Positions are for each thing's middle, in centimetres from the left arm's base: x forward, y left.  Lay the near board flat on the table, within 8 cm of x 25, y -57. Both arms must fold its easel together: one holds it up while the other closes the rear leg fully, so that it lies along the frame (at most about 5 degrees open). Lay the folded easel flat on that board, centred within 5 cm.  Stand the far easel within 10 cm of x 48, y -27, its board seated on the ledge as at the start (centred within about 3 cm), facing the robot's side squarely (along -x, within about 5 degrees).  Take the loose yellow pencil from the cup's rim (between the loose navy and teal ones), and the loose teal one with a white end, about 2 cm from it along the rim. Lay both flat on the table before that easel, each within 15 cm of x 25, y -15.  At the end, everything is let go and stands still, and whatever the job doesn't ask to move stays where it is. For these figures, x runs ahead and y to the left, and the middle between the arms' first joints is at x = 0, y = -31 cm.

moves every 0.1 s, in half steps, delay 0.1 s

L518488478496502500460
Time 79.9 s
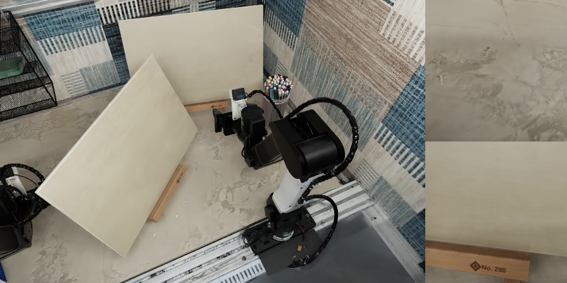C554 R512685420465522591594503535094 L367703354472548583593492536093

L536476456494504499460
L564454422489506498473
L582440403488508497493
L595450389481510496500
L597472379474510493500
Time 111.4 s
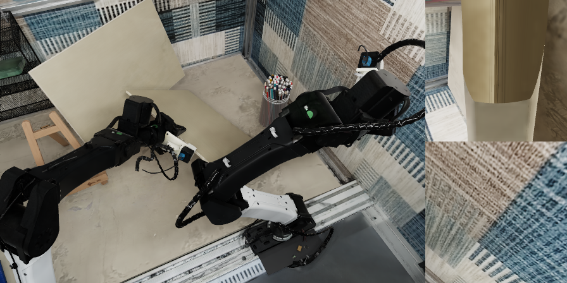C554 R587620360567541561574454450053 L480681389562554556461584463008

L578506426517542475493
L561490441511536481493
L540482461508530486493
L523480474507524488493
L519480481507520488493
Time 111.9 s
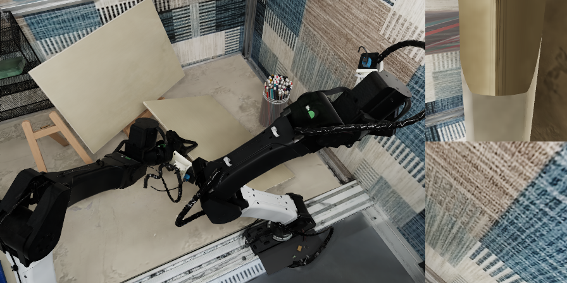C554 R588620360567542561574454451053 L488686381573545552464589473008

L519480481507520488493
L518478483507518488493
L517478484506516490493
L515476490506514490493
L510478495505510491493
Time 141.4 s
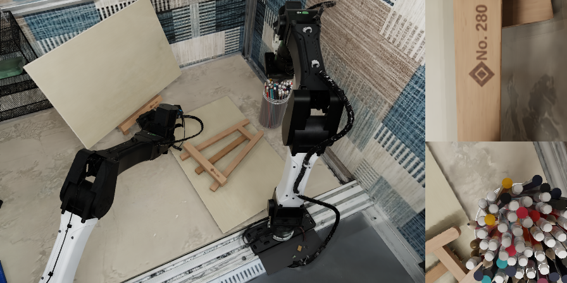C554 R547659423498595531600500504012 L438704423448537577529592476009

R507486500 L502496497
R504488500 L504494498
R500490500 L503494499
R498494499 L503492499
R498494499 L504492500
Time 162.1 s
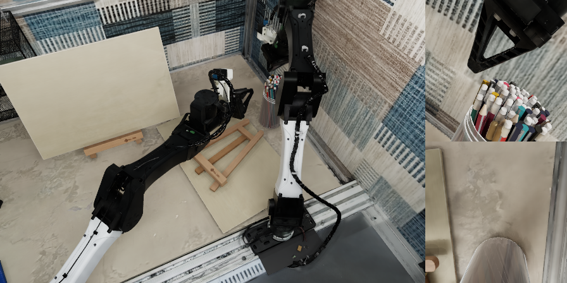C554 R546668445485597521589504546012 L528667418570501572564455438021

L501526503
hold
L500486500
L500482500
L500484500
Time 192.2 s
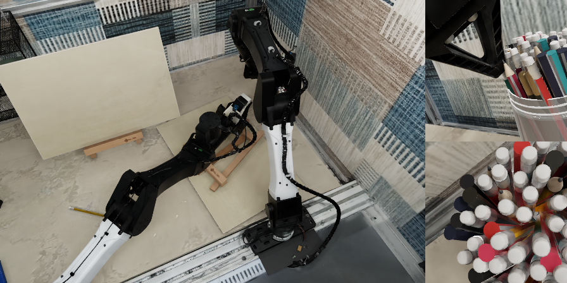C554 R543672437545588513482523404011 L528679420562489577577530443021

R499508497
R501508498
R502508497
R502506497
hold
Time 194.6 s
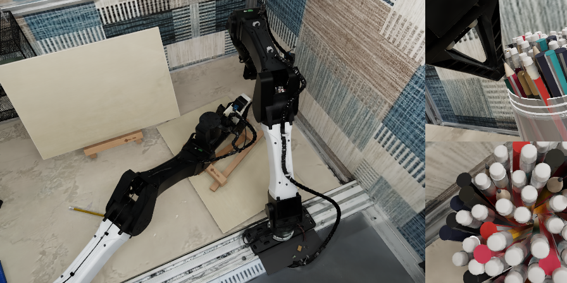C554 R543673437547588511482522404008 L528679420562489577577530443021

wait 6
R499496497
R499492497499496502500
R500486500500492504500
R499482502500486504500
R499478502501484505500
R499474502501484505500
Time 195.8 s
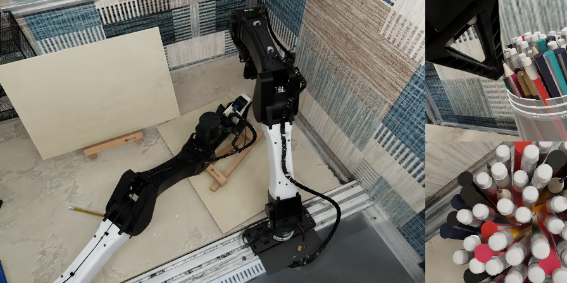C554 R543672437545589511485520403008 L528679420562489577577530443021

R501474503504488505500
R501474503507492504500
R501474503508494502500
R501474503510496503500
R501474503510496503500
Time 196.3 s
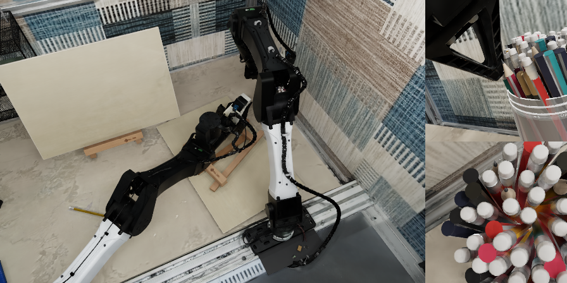C554 R543672437544589510489517402007 L528679420562489577577530443021

R501474503510496503500
R501476503511498502500
R501478505509498501500
R502490508507500500500
R502502513
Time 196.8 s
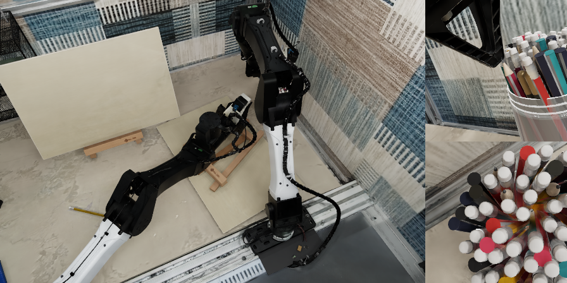C554 R543669436542590513490519402007 L528679420562489577577530443021

R502506513
R502506513
R502506513
R502506513
R502506513
R502506513
R502506513
R500506512
R500506512
R498506511
R497506510
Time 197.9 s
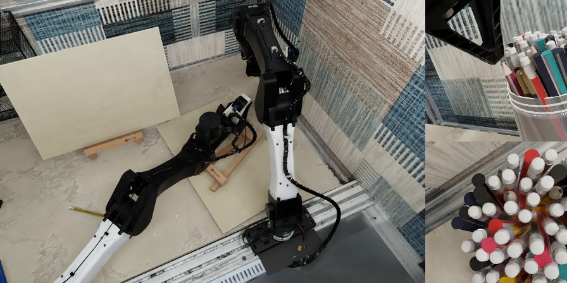C554 R543668436542590514490520402007 L528679420562489577577530443021

R496506507
R497504505
R496504502
R496504502
R496502502
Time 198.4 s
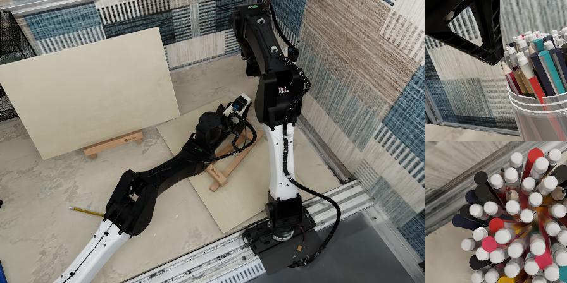C554 R544669437543589514490520403007 L528679420562489577577530443021

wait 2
R497496501
R497494501
R497494501
R497490501501496503500
R497486501501492503500
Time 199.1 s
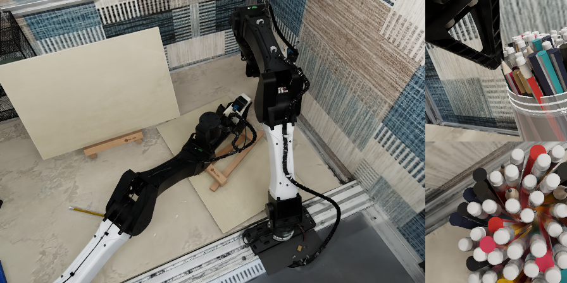C554 R544670437543589514490519402007 L528679420562489577577530443021

R496480502498480503500
R496478500492468505500
R497476498491456504500
R499474495487448502500
R499472490486442501500
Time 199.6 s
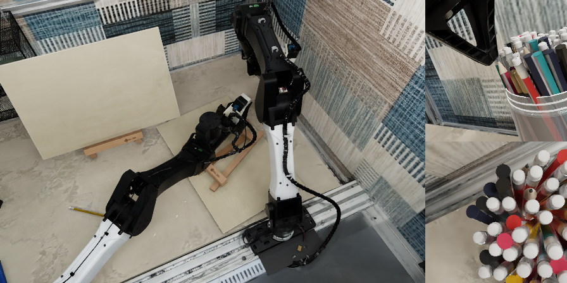C554 R543669438540590516500517402007 L528679420562489577577530443021

R501470487487440499500
R502468485485440498500
R501468487486438496500
R501468487489438495500
R501468487490438494500
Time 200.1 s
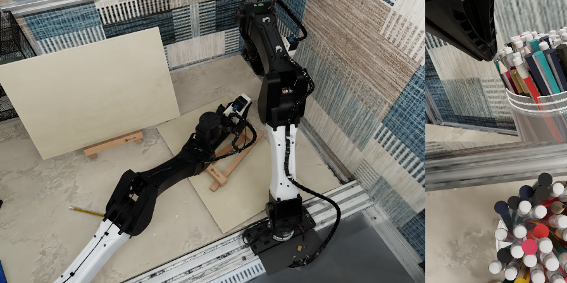C554 R543668438535592518535505406006 L528679420562489577577530443021

R501466487492438493507
R503466488492438493500
R503470488492438493500
R505470489494436491500
R505470489495436492500
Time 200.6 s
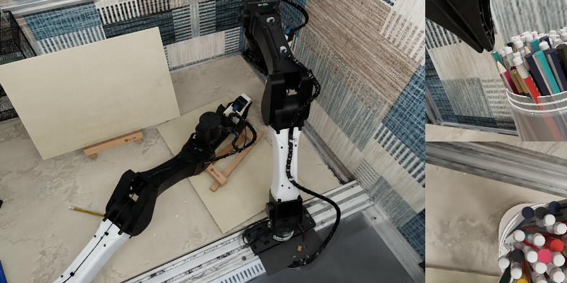C554 R543666438531592523565497424005 L528679420562489577577530443021

R503470490498436492500
R501470491500444493500
R500472493500452496500
R500474493502466497500
R500478493503478499500
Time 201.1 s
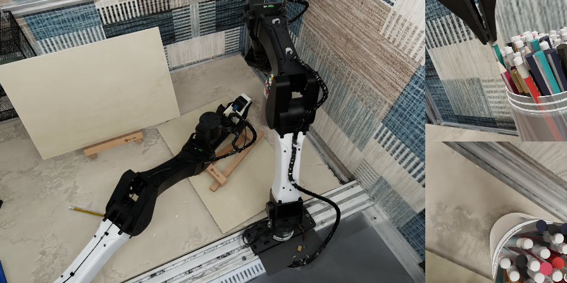C554 R544664438527592529585491448005 L528679420562489577577530443021

R498480492503486502500
R496480491503492502500
R499480490503494502500
R499480490505494503500
R499482490503496502500
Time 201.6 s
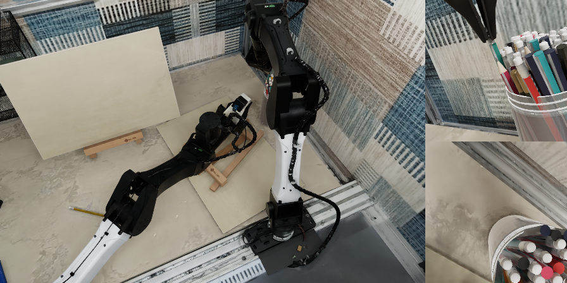C554 R544663438526592530588490453005 L528679420562489577577530443021

R500488493
R500496496
hold
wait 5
R503490499499492502500 L485496493495498501500
R503478502499484502500 L472492485492498502500
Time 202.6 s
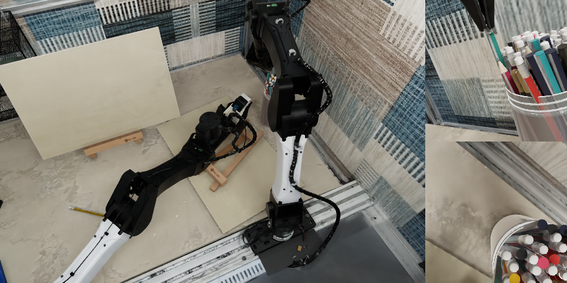C554 R543661437524591532589492455005 L528680420562489578576530443021

R504456505502470504500 L438474467484494500500
R504442509504460505500 L415414455488490493500
R503438511504452505500 L384360441490486485500
R499438513505448503500 L362330438494482480500
R495448516508450502500 L348344431489478479500
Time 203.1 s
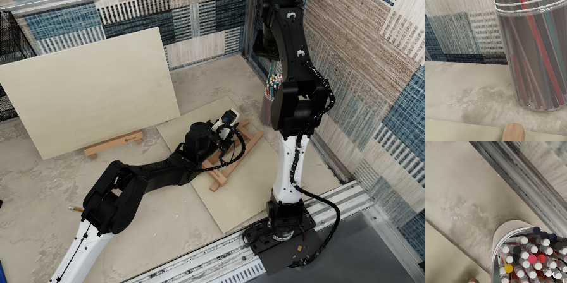C554 R545651437516591538595497468005 L518692409562512578574525438021

R494460517507454500500 L345374427484478483500
R493464519509460501500 L351410421481478486500
R493458524516468500500 L353436415476478490500
R492454525521476501500 L353452411473478491500
R492450528523484500500 L351456410473478491500
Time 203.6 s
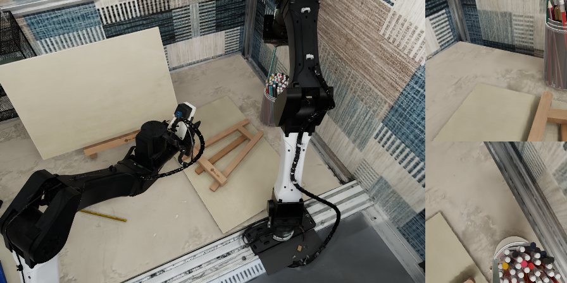C554 R546637438504587549600500492005 L488671392553518583582514445021

R491438530531490500500 L351458410475478492500
R492436533533492499500 L353462406475478492500
R463452522531486500500 L356472401475478492500
R431446510534478502500 L360480396473480491500
R401444494536470503500 L362488393473480491500
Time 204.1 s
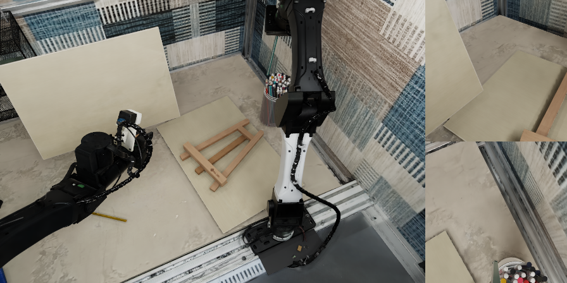C554 R545629440502580560600499499005 L454661372539527588591502459021

R374440491540462503500 L363494391473480491500
R367454485539460505500 L366500386473480491500
R364468481534460506500 L370506383471478490500
R362484470532458510500 L373510381471476490500
R358492461530458511500 L380514378472476488500
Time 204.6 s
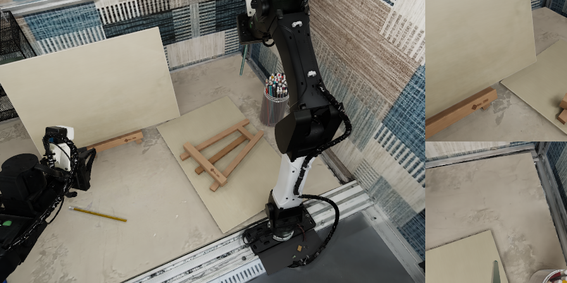C554 R522626430485572568597498523005 L423653352523532592597494478021

R356502448529456513500 L384518376472472488500
R355500442530456516500 L392512374475470487500
R356500441529458518500 L420504388480476490500
R354502440528458519500 L447490407486482492500
R355506438527460521500 L490494443492498493500
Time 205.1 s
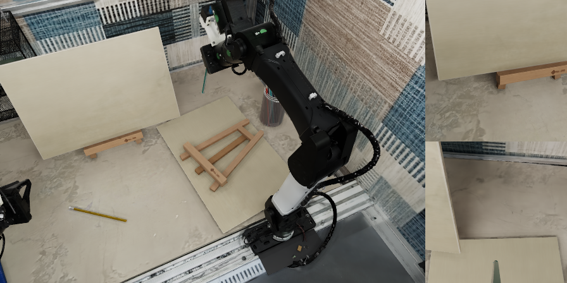C554 R495633413462566565586499551005 L393653329496541591599487511021

R361510437525462520500 L517494468496510495500
R366512432524466522500 L529490487499514497500
R369512430523468523500 L523484493502510501500
R373514428519468526500 L515480495503506502500
R376516427518470528500 L510480495505504503500
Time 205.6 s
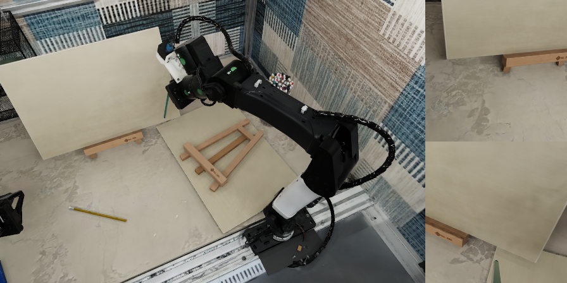C554 R470644395443561555567497574005 L392654324497545589598483512021

R377516425516472528500 L509482496505504503500
R377520421515472530500 L507488497
R378524419512472531500 L504494498
R378538419508474529500
R379544417508474526500
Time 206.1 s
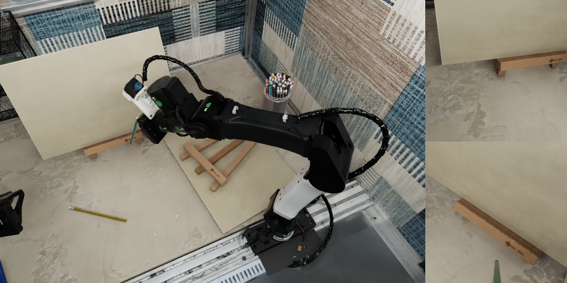C554 R452653378428553544550496586004 L394652324499543590598484509021

R379542415505474526500
R380538413507474527500
R381536411506472529500
R398528422505476526500
R412520433503478525500
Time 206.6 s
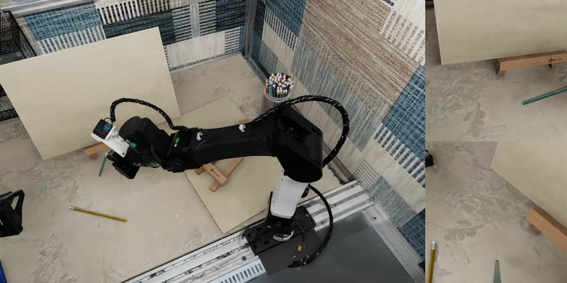C554 R432667359418549530533497594004 L394652324499543590598484509021

R441500459503486523500
R461486476502490520500
R473480486501494517500
R478484487501494514500
R481488486502494513500
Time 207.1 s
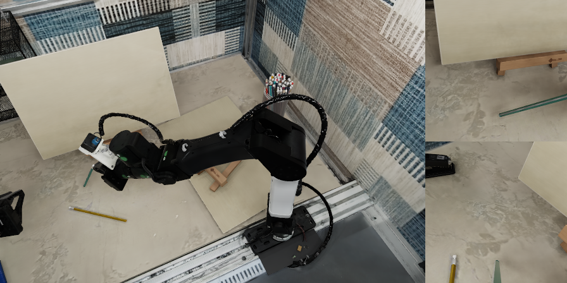C554 R423671353414544525527497596004 L394652324499543590598484509021

R482492487500494512500
R485494486501496510500
R490500489501496505500
R495502492
hold
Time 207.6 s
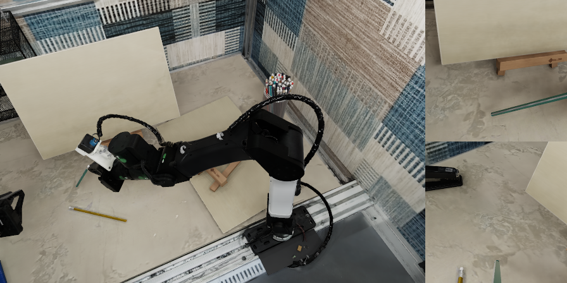C554 R421669351411539523524498597004 L394652324499543590598484509021

hold
R502504501
R502504501
R502504501
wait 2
R507514500
R510528499
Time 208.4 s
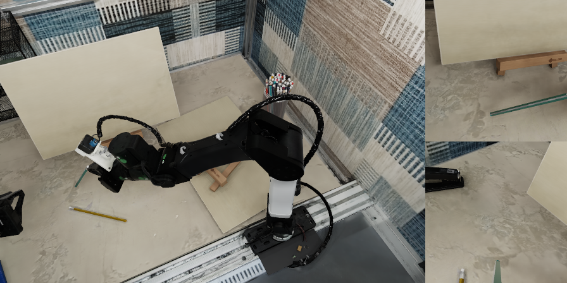C554 R421670351411538523524498597004 L394652324499543590598484509021

R518546497
R521554496
R532554494499502502500
R538550491497502501500
R550552486497502493500
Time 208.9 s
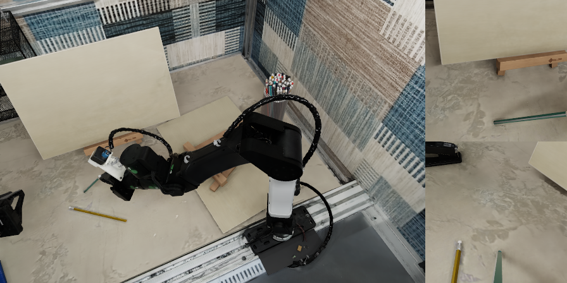C554 R426681350412541523524497597005 L394652324499543590598484509021

R560554485496502488500
R548534487496502491500
R543530491495502492500
R540532492496504495500
R536526494495504497500
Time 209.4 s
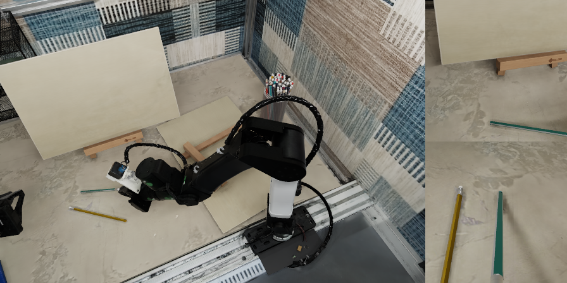C554 R436694347415549521522497597005 L394652324499543590598484509021

R532534494494504494500
R524532496496504495500
R523536497496504495500
R515530498496504495500
R512532500494504494500
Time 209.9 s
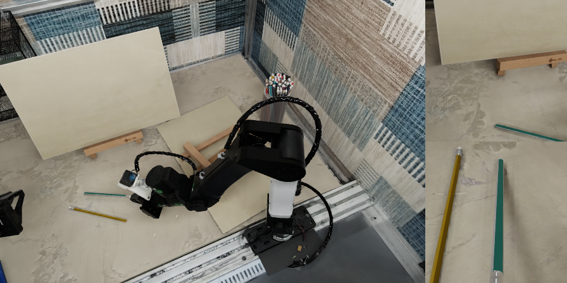C554 R442702345418553520522496598005 L394652324499543590598484509021

R509528501496504495500
R510530499496504495500
R510530499494504494500
R509524501496504495500
R507516500495504497500
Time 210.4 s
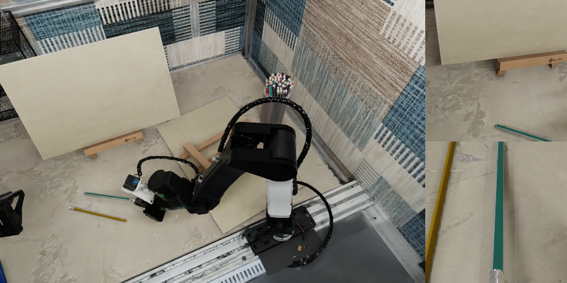C554 R444707345419556520522496598005 L394652324499543590598484509021

R507516500495504497500
R506518501495504497500
R506522501496504495500
R506520501496504495500
R506514501495504497500
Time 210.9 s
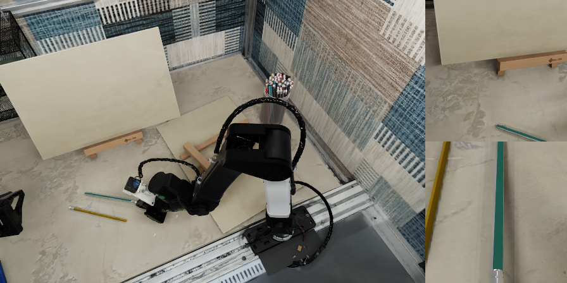C554 R444710345420557520522497597005 L394652324499543590598484509021

R504508500
R504506500497504498515
R503506502497504498515
R503504502497504498509
R503504502
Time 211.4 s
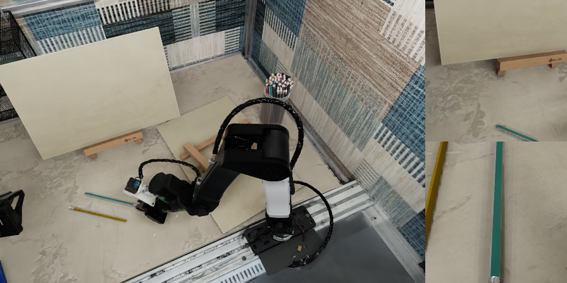C554 R445711345421558520522497597019 L394652324499543590598484509021

R503504499
R502502501
R502502501
hold
hold
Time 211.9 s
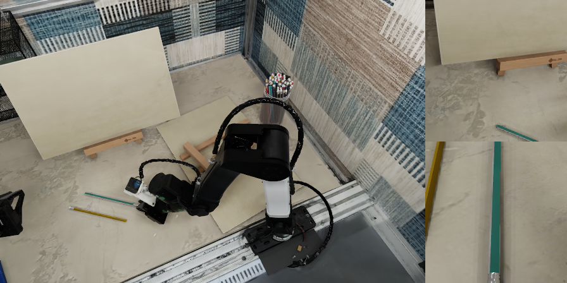C554 R445712345422559520523498597019 L394652324499543590598484509021

hold
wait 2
R501480498
R505464499
R512426491500498500500
R517392487499498497500
